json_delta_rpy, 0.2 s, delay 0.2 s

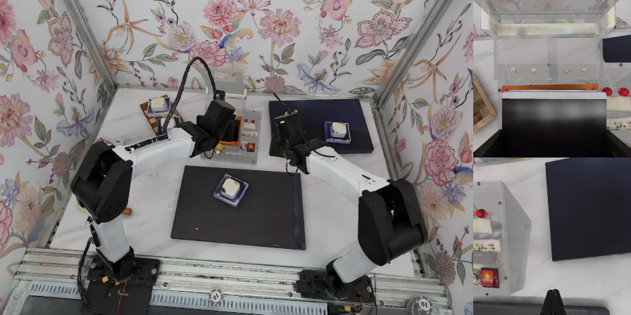R 393 -141 137, 68 8 -73, -1 -99 -12, 0. L 442 60 161, 79 -7 -61, -8 -100 1, 87. Camera -149 -29 865, 55 4 -83, 7 -100 1

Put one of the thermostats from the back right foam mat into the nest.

{"left": {"position": {"x": -0.1, "y": -0.3, "z": -1.5}, "rotation": {"roll": 0.0, "pitch": 0.1, "yaw": 0.1}, "grip": 0.75}}
